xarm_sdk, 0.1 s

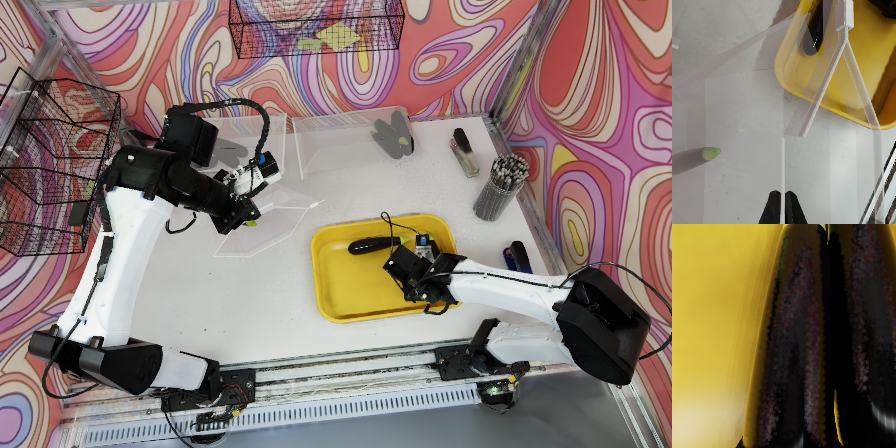R 181 -210 21, 36 -17 -92, -12 -98 14, 32. L 264 148 287, 20 -44 -88, -90 -43 1, 1. Camera -114 14 865, 50 -3 -86, -10 -99 -3
right.set_servo_cartesian([180.6, -209.9, 20.8, 171.5, -21.9, -3.8])
right.set_gripper_position(306)
left.set_servo_cartesian([264.0, 148.4, 287.1, 179.5, -28.6, -64.3])
left.set_gripper_position(11)

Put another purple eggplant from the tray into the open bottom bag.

right.set_servo_cartesian([170.8, -215.2, 42.5, 170.3, -19.2, -3.8])
right.set_gripper_position(202)
left.set_servo_cartesian([264.0, 148.2, 287.2, 179.5, -28.7, -64.3])
left.set_gripper_position(0)
